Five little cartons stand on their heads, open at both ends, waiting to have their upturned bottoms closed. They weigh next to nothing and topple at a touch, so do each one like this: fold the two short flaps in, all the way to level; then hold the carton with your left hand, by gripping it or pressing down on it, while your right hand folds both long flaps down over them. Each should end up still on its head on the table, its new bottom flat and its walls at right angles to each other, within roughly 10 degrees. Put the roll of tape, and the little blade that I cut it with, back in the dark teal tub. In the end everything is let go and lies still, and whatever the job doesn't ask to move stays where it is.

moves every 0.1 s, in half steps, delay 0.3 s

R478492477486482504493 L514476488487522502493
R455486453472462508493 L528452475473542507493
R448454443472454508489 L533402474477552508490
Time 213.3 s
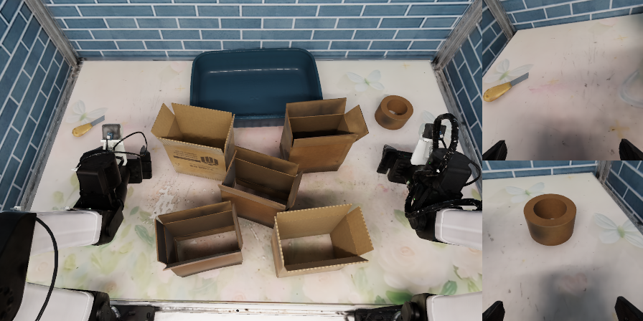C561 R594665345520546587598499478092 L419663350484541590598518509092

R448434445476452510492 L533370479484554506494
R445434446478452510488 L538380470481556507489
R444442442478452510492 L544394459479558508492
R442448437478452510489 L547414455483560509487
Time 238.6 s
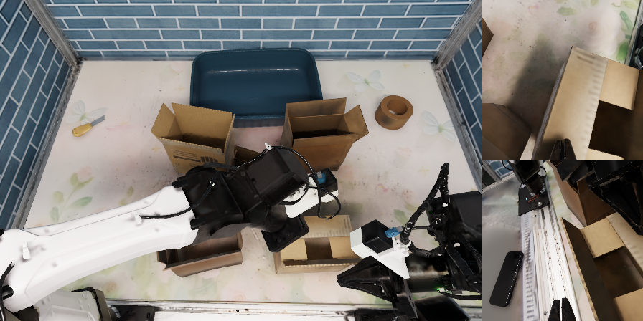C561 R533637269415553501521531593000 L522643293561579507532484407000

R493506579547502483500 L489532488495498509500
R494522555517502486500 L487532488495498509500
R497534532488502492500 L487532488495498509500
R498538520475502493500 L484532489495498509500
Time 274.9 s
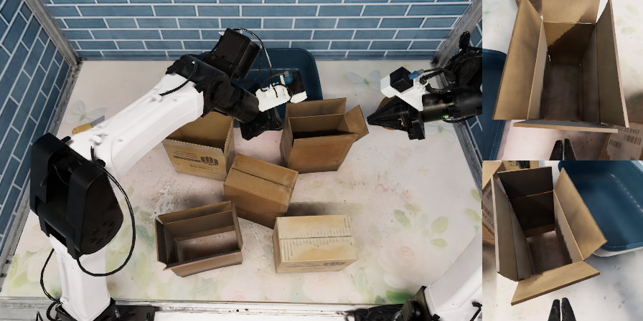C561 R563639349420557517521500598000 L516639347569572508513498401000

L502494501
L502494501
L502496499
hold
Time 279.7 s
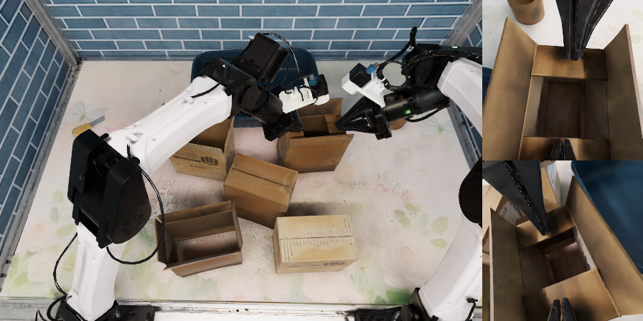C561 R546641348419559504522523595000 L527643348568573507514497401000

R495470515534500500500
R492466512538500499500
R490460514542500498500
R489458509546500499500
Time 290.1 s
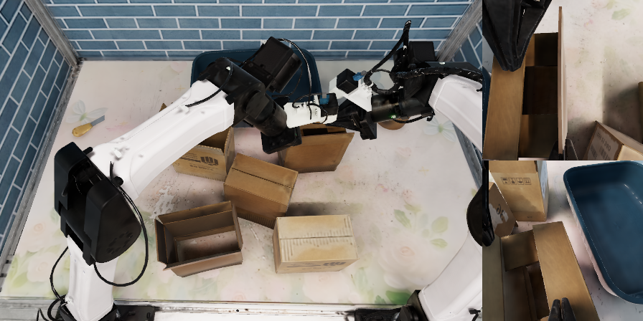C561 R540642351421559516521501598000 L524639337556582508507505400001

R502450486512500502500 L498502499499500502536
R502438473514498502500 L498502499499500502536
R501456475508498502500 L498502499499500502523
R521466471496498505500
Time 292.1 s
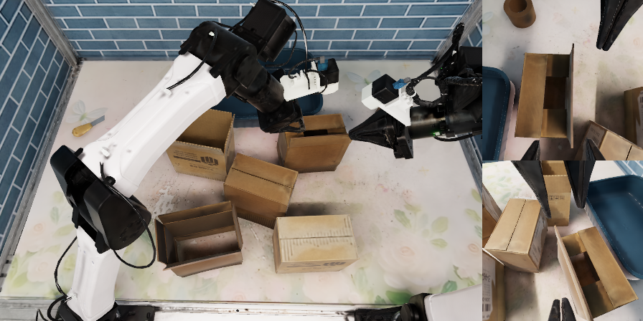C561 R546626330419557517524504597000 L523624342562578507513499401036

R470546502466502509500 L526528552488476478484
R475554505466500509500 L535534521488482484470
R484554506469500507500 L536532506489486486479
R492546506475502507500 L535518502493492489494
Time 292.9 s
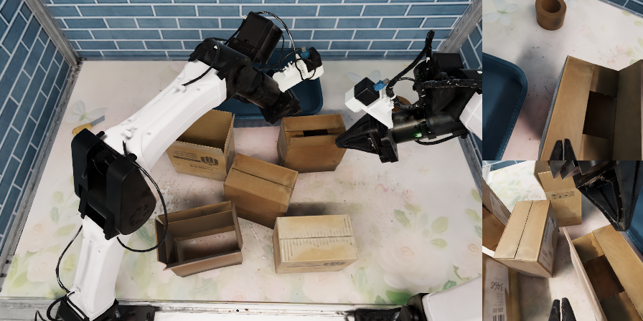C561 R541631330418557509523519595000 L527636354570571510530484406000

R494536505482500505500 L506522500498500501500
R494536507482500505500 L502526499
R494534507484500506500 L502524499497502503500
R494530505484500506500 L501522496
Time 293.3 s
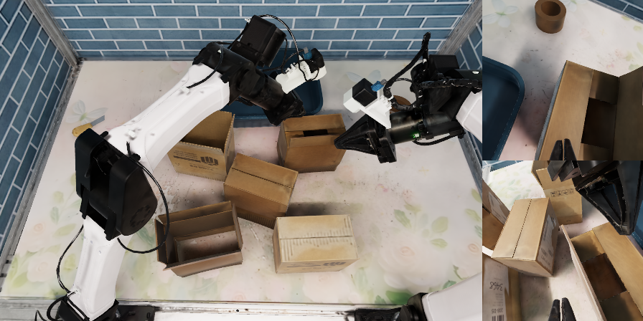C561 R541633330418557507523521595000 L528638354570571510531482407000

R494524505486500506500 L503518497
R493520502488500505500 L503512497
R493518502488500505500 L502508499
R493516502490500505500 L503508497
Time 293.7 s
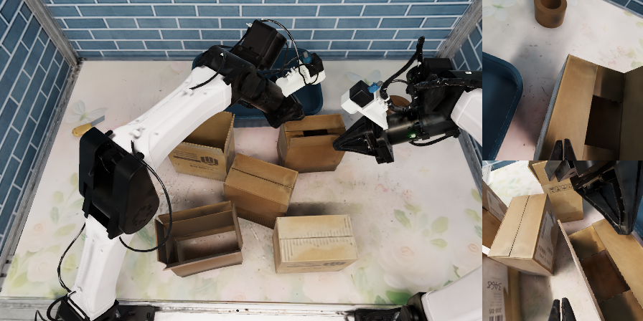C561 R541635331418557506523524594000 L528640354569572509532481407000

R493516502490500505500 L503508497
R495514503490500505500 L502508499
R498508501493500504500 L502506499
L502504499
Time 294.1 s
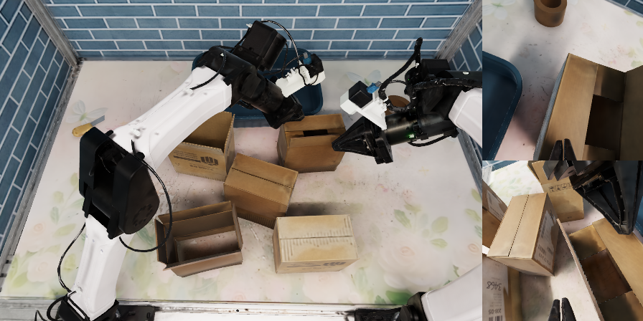C561 R540636331418557505523525594000 L527640354569572509532481407000

hold
hold
L502496501
L502496501
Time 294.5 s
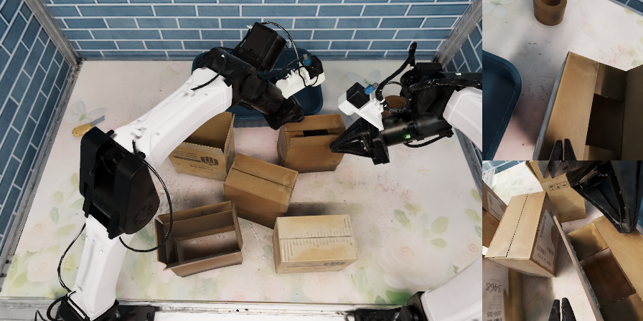C561 R540638331417555503522529593000 L528642354569572508531481407000

L500496500
hold
hold
hold
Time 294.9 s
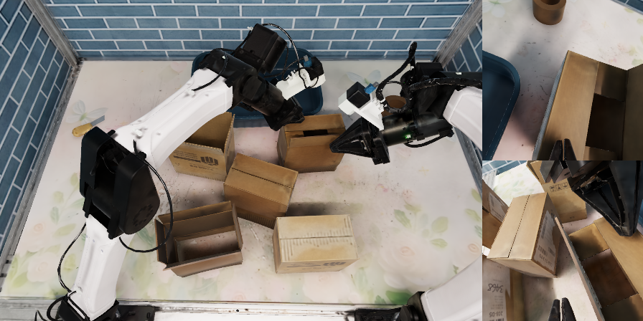C561 R540638331416555502522530593000 L528642354569572508531481407000

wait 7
L500504500498500501500
L499510502
L501510502
L501518502495500503500
L501522502494500505500
L499522502494498505500
L500500500500500500500
L500500500
hold
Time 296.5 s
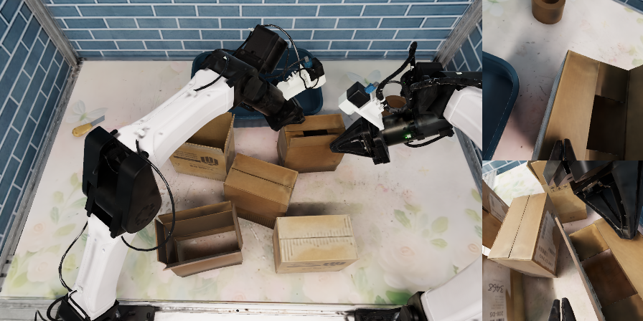C561 R540638331416555502522530593000 L528643354569572508531480407000

hold
R499500523515500498500 L498522493497500503500
R498500543532498497500 L494542486492500506500
R497502560542498494500 L493542483492500506500
R497504566545498490500 L487540480491498508500
R496508561541498487500 L485540479491498510500
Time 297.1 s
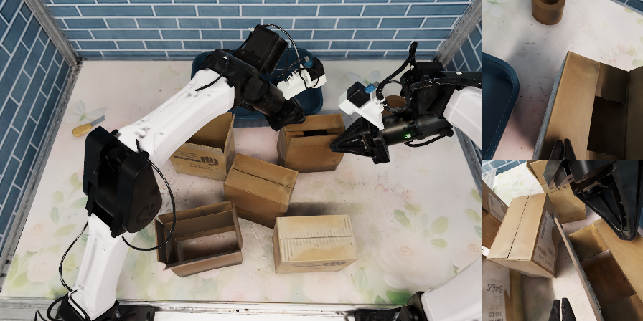C561 R540637333417555505522526594000 L529643354570571508530481407000

R495512557536498486500 L485540479490498512500
R497528537518498489500 L485540479488498513500
R498542520500498492500 L485540479488498513500
R500556513489498495500 L485540479488498513500
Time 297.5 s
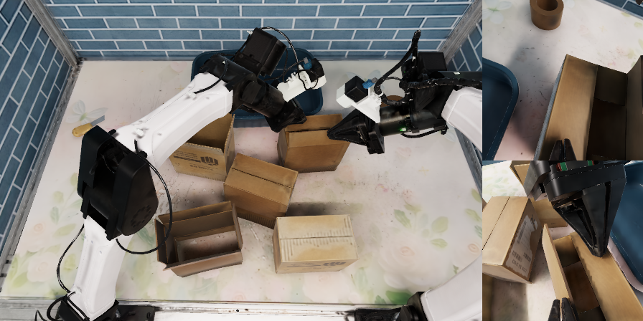C561 R539637341418556514522507597000 L529643354572569509529482406000

R503564509487498496500 L485540479488498513500
R504550507491500495500 L485538481488498513500
R505538504495500494500 L485538481488498513500
R504502499507500492500 L489502488493498508500
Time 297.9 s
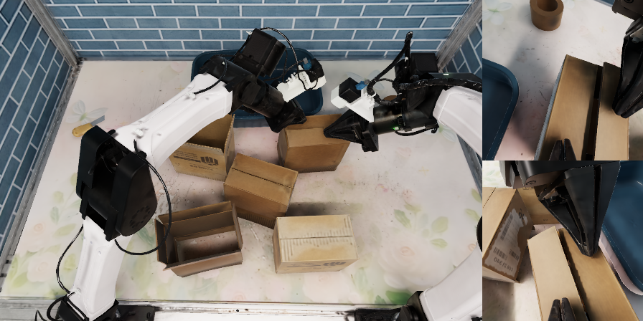C561 R539643343418556512521511597000 L529643354572569509529482406000

R501466496517502491500 L491466495499498504500
R503438490528502490500 L491442495504498501500
R503410484536500492500 L494422498509498497500
R498428485529500494500 L497432503512498495500
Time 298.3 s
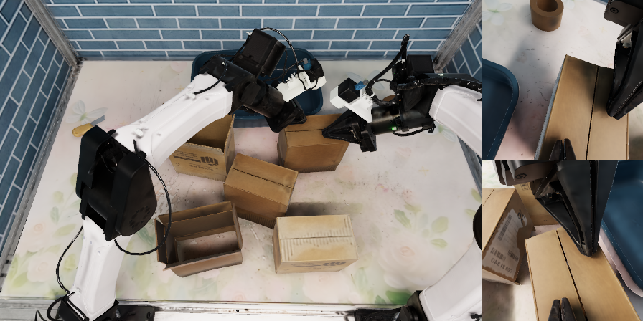C561 R539643344417555512521511597000 L529643353572569508529482406000

R499466489516500494500 L497442503512498495500
R499496496506500495500 L498450506510498495500
R499508498 L498450506512498495500
R499506498 L500448506512498495500
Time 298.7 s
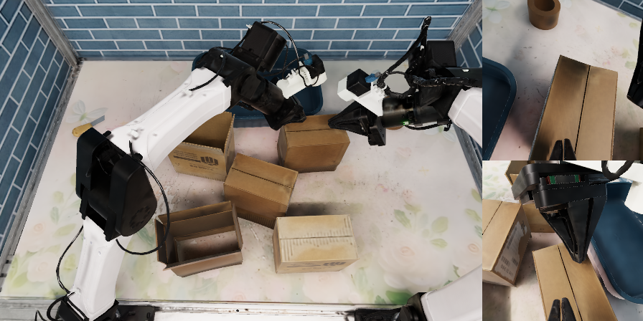C561 R539631342419555520521496598000 L528639352571570507529480406000

R499506498 L500448508512498495500
R499506498 L500452508512498495500
R499504498 L499462504509498497500
L498478501505498497500
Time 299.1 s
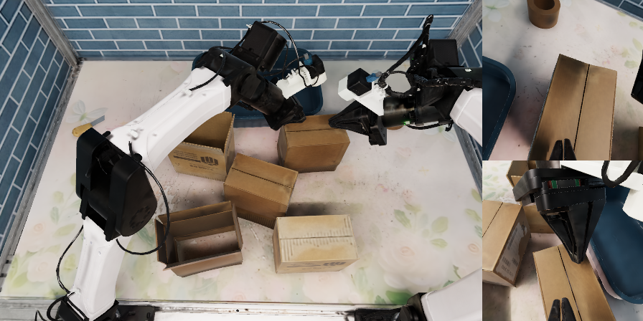C561 R539631342419555520521496598000 L528638352571570508529481406000

L499490502
R500496500
R500494500 L501506502
R501496498 L501506502
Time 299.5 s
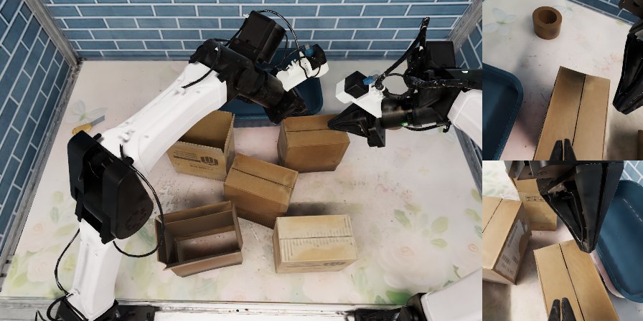C561 R539632342420556520521496598000 L528632353572569511530484406000

L502506501
L502506501
L502506501
L502506501
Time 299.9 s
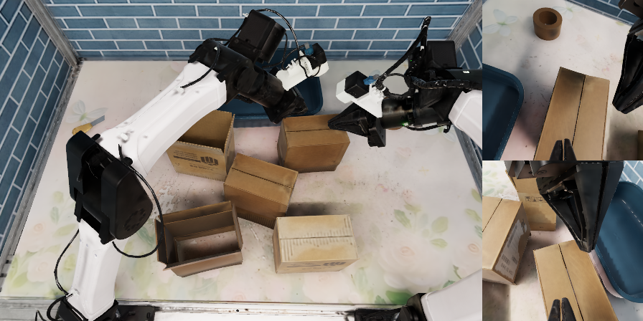C561 R539632342420556521521495598000 L528632353572568511530485406000

L500508500
L500508500
L500508500
L499508498
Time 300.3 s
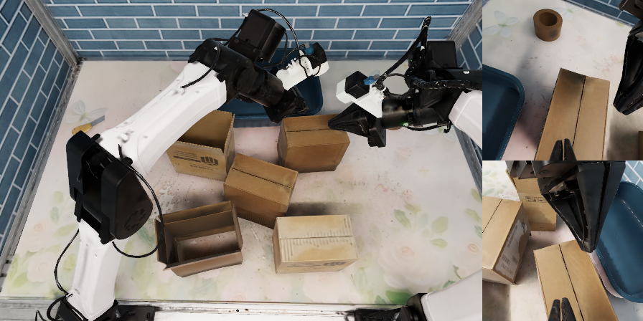C561 R539632341420556521521495598000 L528632353572568512530485406000

L499508498
L499508498
hold
hold
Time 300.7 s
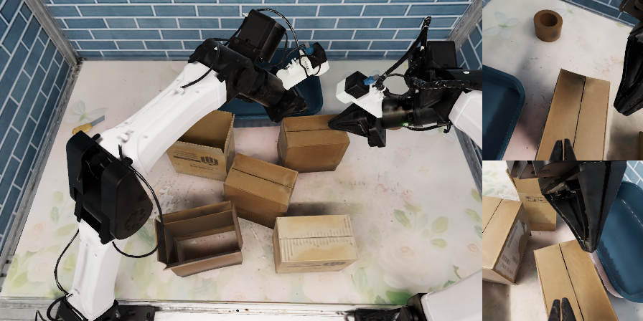C561 R539632341420556521521495598000 L528632353572568512530485406000

hold
R482486478501500502500 L469486472505502497500
R463472456505498506500 L439470446512502493500
R448460436507496506500 L408456418514502494500
R441452432509496505500 L402424415522502490500
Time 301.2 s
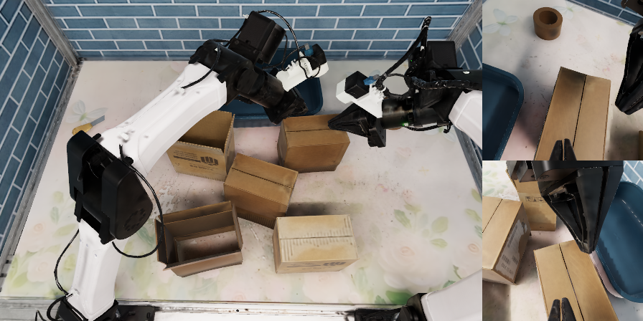C561 R539632341420556521521495598000 L528633353572569511530484406000

R442458435508496507500 L398422422524502488500
R445468438507498506500 L394444420519502493500
R447476440505500504500 L394468416514504496500
R448476443507502504500 L395478410509506498500
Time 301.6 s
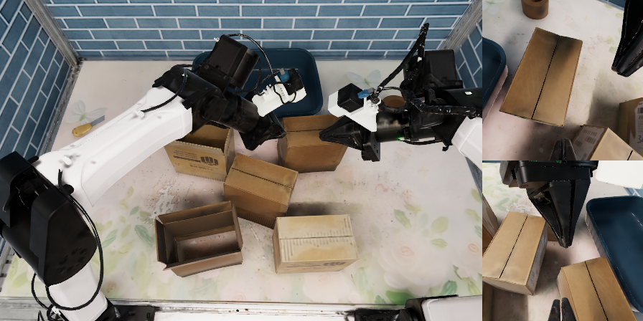C561 R530625328417553519517492598000 L511629335572568513530486406000

R446478442508502502500 L395482404509508498500
R448478445508504502500 L395482398507508498500
R447480447508504502500 L393488389504510499500
R449484447507506504500 L393492383500512500500
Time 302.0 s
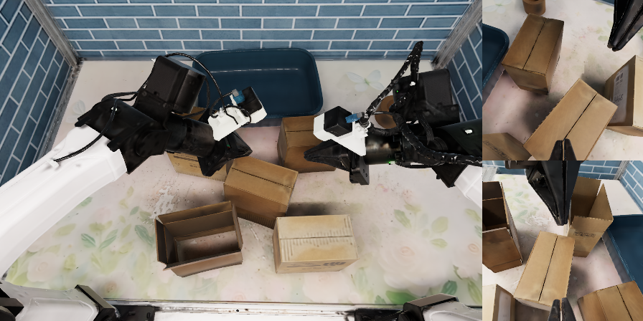C561 R522622316415550517514490598000 L495625322572567517531491405000

R451484448509508505500 L395498375498516499500
R451484448509508505500 L396502367496520501500
R448480449511506505500 L402500366497518497500
R445480452513504506500 L408494368498518493500
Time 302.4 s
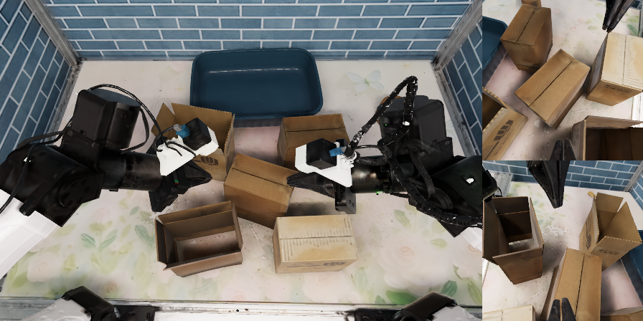C561 R513619302414548515510487599000 L477621306574564521530497405000

R450486472509504505500 L425498396499512496500
R455490491507502504500 L442498422501508496500
R464506516504506501500 L474502453496508501500
R467522528499504498500 L495504475491508503500
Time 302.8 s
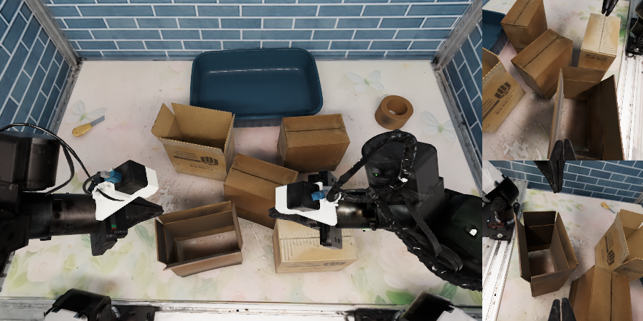C561 R504618288412546512505483599000 L459618291574562526531502405000

R476520526 L509500484491510502500
R483508522 L504498493494504500500
R489496516506504502500 L501496496
R491492516507504504500 L501494496
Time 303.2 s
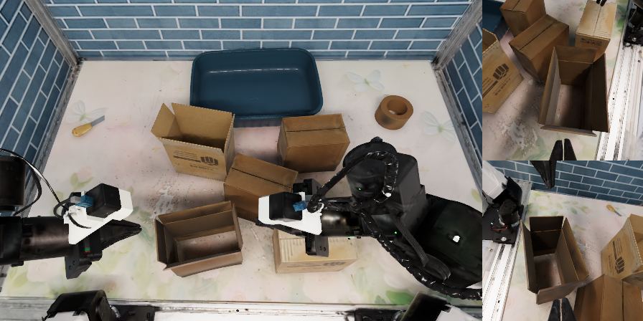C561 R499621287413548510504485599000 L453620285573564524530502405000

R491492516505504504500 L501494496
R491492516505504504500 L501494496
R492494512506504502500 L501494496
R493496510 L501496496
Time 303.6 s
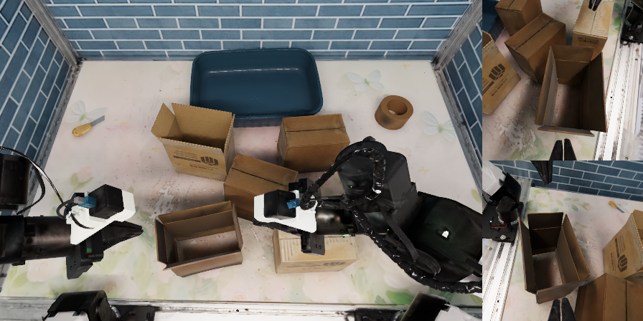C561 R499621288413548511504485599000 L453620285572565524531501405000

R496496505
R498498501
hold
hold
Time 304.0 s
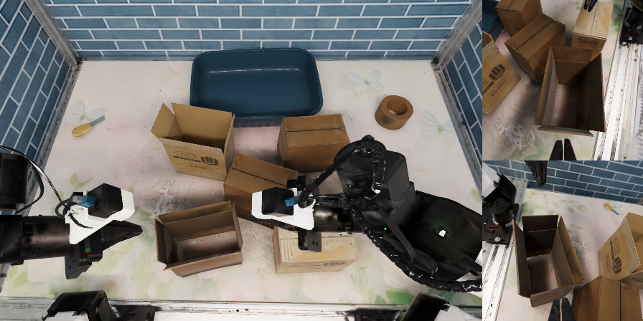C561 R498621289413547513506483598000 L453620285572565524531501405000

hold
hold
R494528505490500491500 L498528508504502499500
R490554512484500483500 L495552511508504500500
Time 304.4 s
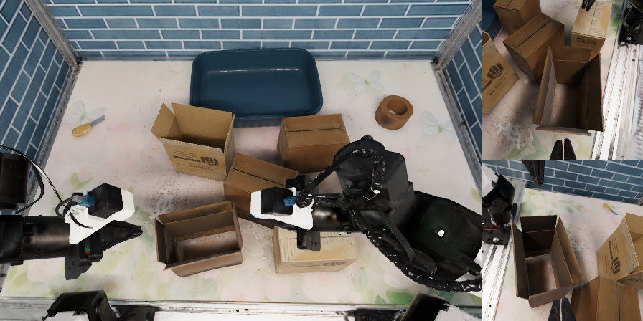C561 R498620290413547514506483598000 L453620285572565523531500405000

R490554512482500482500 L497556511508504500500
R494550507482500482500 L497552510510502501500
R497536503486500485500 L497544510513502500500
R497532503487500488500 L496546505509502498500
R498532501487500488500 L496542505506500500500
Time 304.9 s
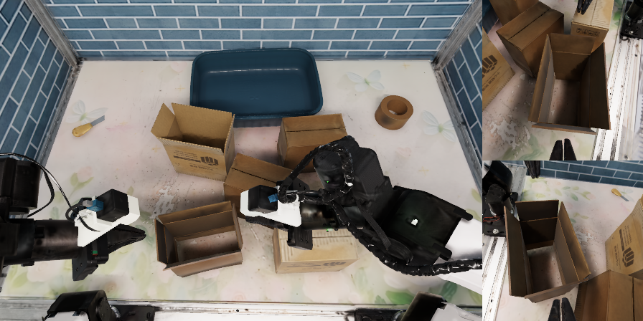C561 R496629291417555510505490599000 L453627285572566522530498405000

R500524500489500488500 L498530506507502498500
R500516500490500491500 L501524502507502498500
R500512500493500494500 L502522501505502497500
R500512500493500494500 L504522499502502499500
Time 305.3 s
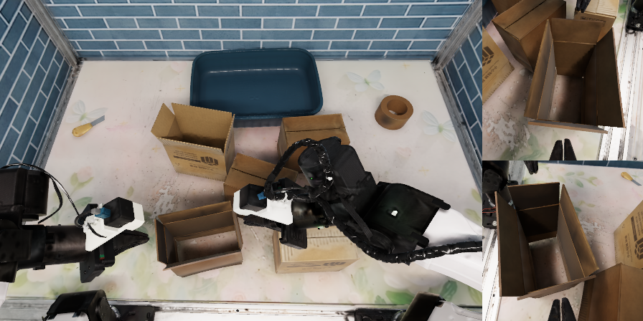C561 R495635292421560506505495600000 L452633285572566523531500405000

R501512498493498494500 L505522497501502498500
R500514500493498494500 L505522497
R500512500493498494500 L504524495499500498500
R501506498495498494500 L503518497
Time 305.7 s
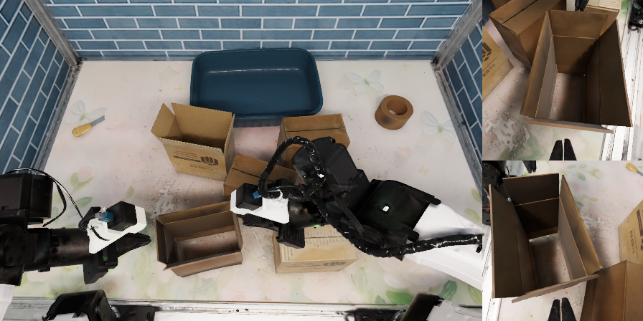C561 R495637292422563505505498600000 L452636285572566523531500405000

L502514499
R501498496 L502508499
L502510499
L503508497
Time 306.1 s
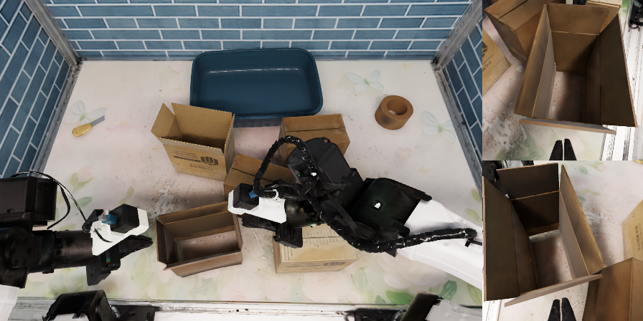C561 R495639292424565504505500600000 L452638285572566523531500405000

L503508497
L502506499
hold
hold
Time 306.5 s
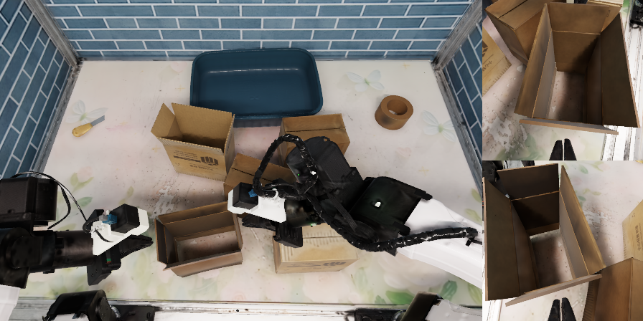C561 R495639292424565503505501600000 L452639285572566523531500405000

hold
hold
hold
R489500501499502502500 L510498509498496499500
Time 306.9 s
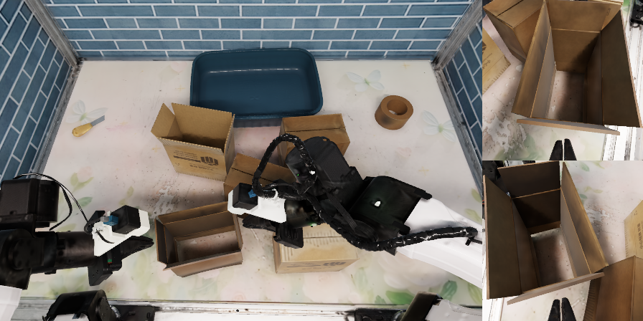C561 R495639292425566503505501600000 L453639285572566523531500405000

R479500502 L520496523498490499500
R472500502 L525496522500490500500
R469496505 L518500524501486502500
R469494505503506503500 L515502527501486504500
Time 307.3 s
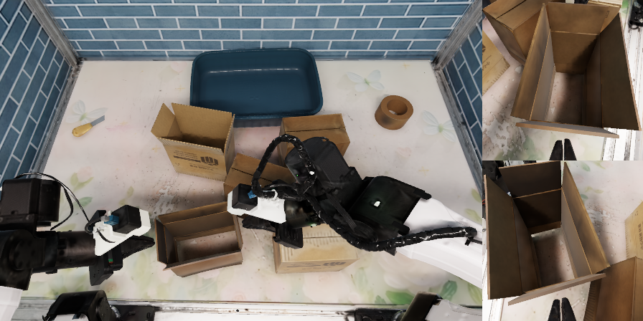C561 R494640291425566501503502600000 L455639285574564521529499404000

R467492507503506503500 L516502530503486505500
R465494506503506503500 L519504529503488505500
R467496507503506505500 L519506527505490506500
R477496508503508505500 L509504526505488504500
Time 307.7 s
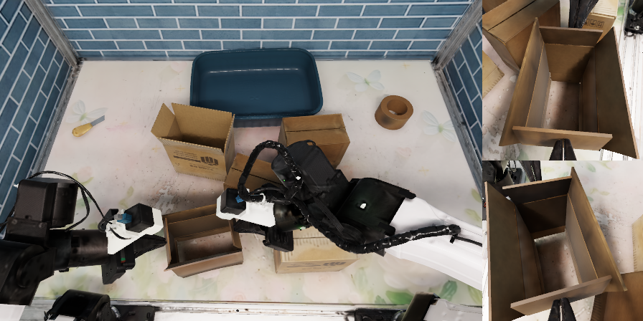C561 R490640290425567500502502600000 L459639285574564521529498404000

R481500509501506502500 L505506526507490504500
R484502510501506502500 L503508524507490504500
R485504508 L502510521507492504500
R488506507 L503512520507494506500
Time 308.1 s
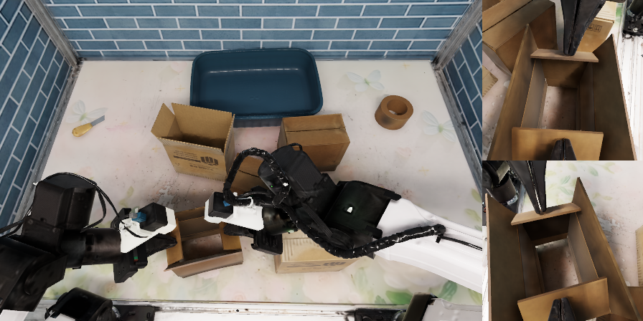C561 R486640289425566501502502600000 L463640286574564520529497404000

R489508507500504500500 L501512519507494504500
R491508508 L499510518507494504500
R494510507 L497510516507494506500
R494506507 L498508514507496506500
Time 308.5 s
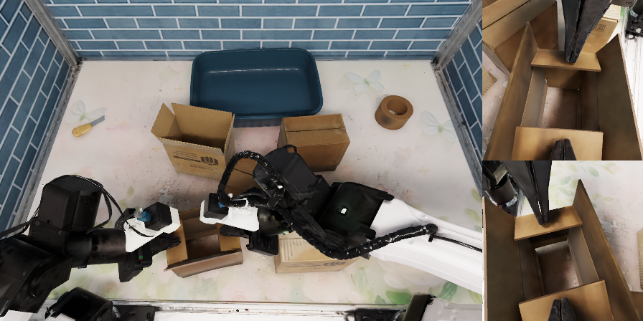C561 R484641289425566500502502600000 L465642286574564520528496404000

R494502507 L496506513507496506500
R496502507 L494504515507494506500
R498502508 L493502517507494506500
R498502508 L493502517507494506500
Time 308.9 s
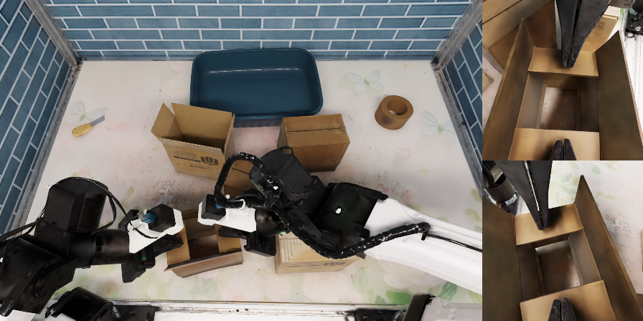C561 R484643289426567500502502600000 L465643285574564519528496404000

R498502508 L494502515507494504500
R498504506 L494502515507494504500
R501504504 L496502513505494504500
R502506501 L497502511503496503500
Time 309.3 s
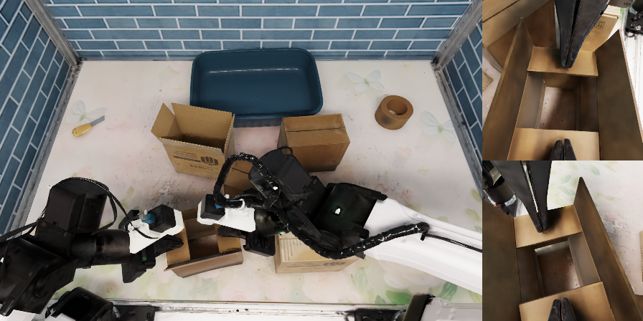C561 R483642289426567501503502600000 L465643286574565519528496404000

R502508499 L498500508
R503508497
R503508497
R503506497
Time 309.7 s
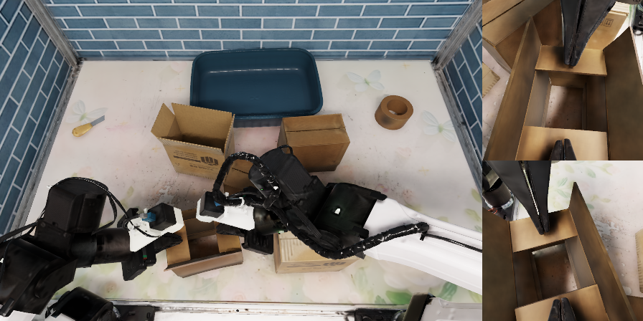C561 R483642290425566502504501600000 L464643287572565522530499405000

hold
hold
hold
hold
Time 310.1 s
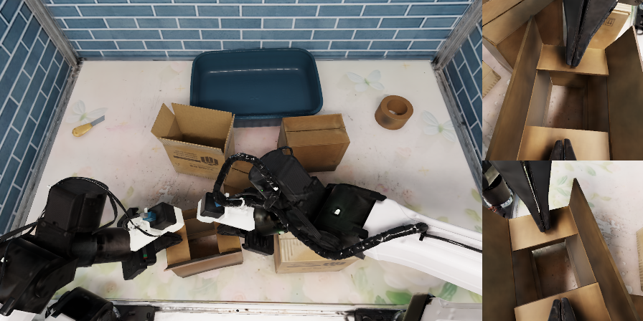C561 R483643290425566502504502600000 L464644287572566522530499405000

hold
R500506500499500498500
R500512500
R500510500
R500508500
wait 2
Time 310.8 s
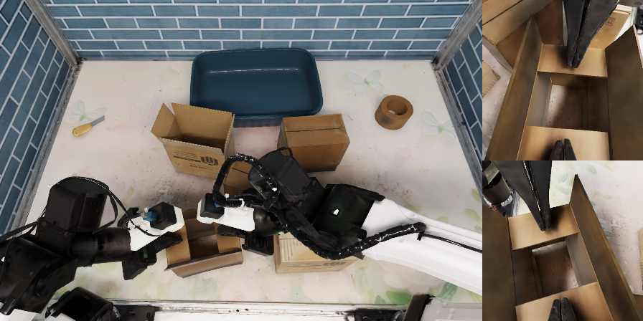C561 R483644290426567502504502600000 L464644287572566522530499405000

hold
R507472496505498506500 L499488496507500496500
R514442489509496511500 L498478493514500494500
R519424487514496515500 L498472491517500493500
R526406497520488510500 L492474485518500495500
R527406508523482501500 L488482478515500498500
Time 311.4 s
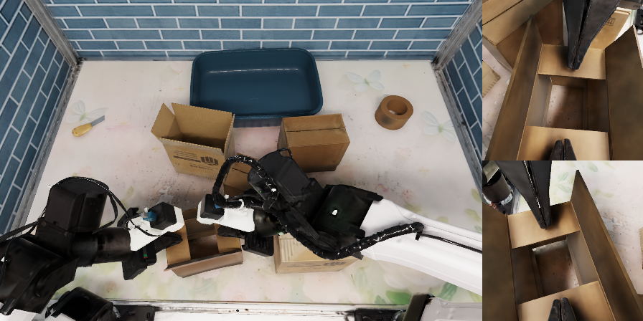C561 R483644290426567502504502600000 L464643287572565523530500405000

R513422533527480502500 L477466480502498513514
R501436546527480506500 L467446486494498525514
R496468541521484506500 L467444492491496531511
R485482550521484506500 L471472491496490528514
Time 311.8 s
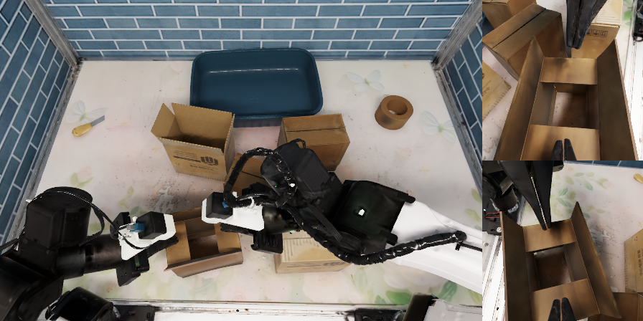C561 R485631290423563505500493600000 L463638285575560529530508405001

R475476562524484511500 L473502486501482525513
R472466567525486516500 L477508485504480520507
R464466571526488518500 L487498473516480515512
R462468570526488516500 L496490459526482512512
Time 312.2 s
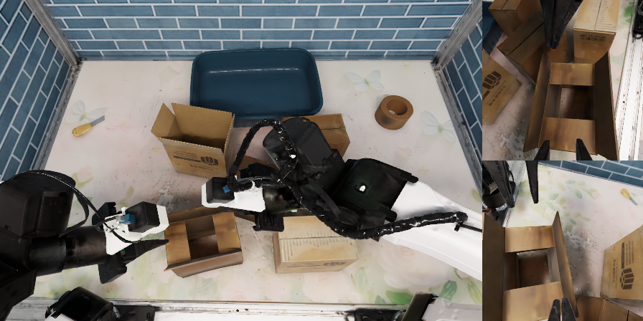C561 R485629297422562506494483598000 L461628285568567530529512405023

R464474550519490512500 L501492463527490508510
R474480530510492507500 L492498498522482504500
R483484509505494506500 L487504530518474503506
R484488504501496504500 L497508518518488503500
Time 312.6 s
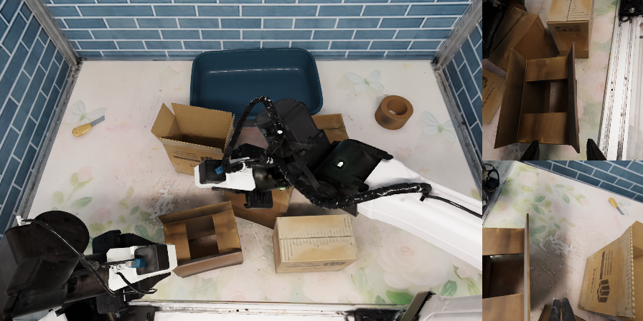C561 R480630309420559509491473596000 L465628269567570525511523403039

R487504496494498498500 L507528511512502502500
R486518492491498495500 L512544514508506500500
R489516488491498495500 L513542520505504497500
R492512491491498495500 L512530514504506495493
